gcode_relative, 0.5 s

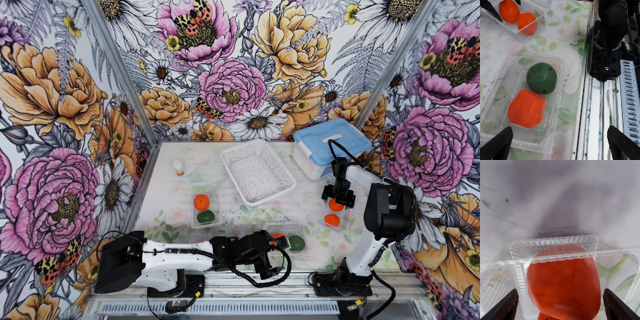R 311 -366 51, -8 -17 -98, -47 -86 19, 80. L 80 -55 130, 17 -77 -61, -98 -20 -1, 93. Camera -120 74 891, 64 0 -77, 0 -100 0

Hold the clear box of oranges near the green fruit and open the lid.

T1 G91 G1 X0.0 Y-2.3 Z-11.0 A0.0 B0.1 C-0.1 S79.4
T2 G91 G1 X0.0 Y0.0 Z0.0 A0.0 B0.0 C0.0 S93.8
